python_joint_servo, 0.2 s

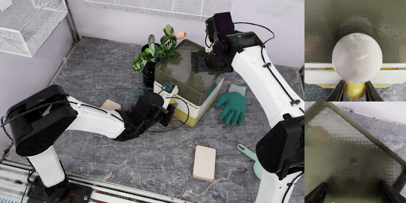R joints 28 114 116 -59 7 9, 457 -95 221, 54 14 -83, 26 -97 1, 80. L joints -46 98 44 30 -18 -7, 355 5 109, 81 -41 -41, -45 -89 0, 29. Camera -114 -21 765, 57 12 -81, 21 -98 1
right.servo_j([0.486, 1.982, 2.017, -1.025, 0.127, 0.165])
right.gripper.move(0.080)
left.servo_j([-0.810, 1.718, 0.768, 0.525, -0.312, -0.129])
left.gripper.move(0.029)

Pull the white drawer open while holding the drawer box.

right.servo_j([0.485, 2.017, 2.003, -1.025, 0.122, 0.167])
left.servo_j([-0.853, 1.549, 0.664, 0.287, -0.351, -0.193])
left.gripper.move(0.000)
